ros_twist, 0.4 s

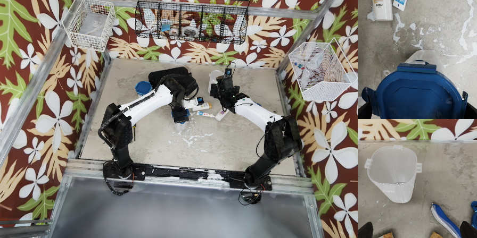R 440 -160 158, 80 -10 -59, -8 -99 6, 93. L 276 58 153, 16 -11 -98, -95 -29 -13, 93. Camera -178 43 944, 47 2 -88, 7 -100 2

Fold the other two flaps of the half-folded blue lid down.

right_twist: {linear: {x: 0.000, y: 0.000, z: 0.000}, angular: {x: 0.00, y: 0.00, z: 0.00}}
right_gripper: {position: 0.094}
left_twist: {linear: {x: 0.003, y: 0.007, z: -0.009}, angular: {x: -0.06, y: 0.16, z: 0.01}}
left_gripper: {position: 0.094}
